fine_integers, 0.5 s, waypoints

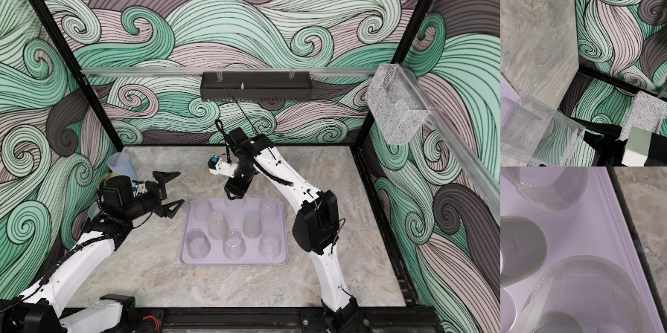R 369 -2 171, 9 33 -94, 94 -35 -3, 71. L 334 171 226, 69 -65 -31, 42 0 91, 96. Camera -129 -58 877, 65 0 -76, 0 -100 -1
36906,-204,17134,-23794,-16502,-3852,7081,33352,17136,22637,16205,10034,3550,9585

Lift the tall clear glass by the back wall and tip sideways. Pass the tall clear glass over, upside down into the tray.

37170,-333,11115,-23760,-16547,-4314,5458,33349,17136,22649,16203,10032,3553,9680
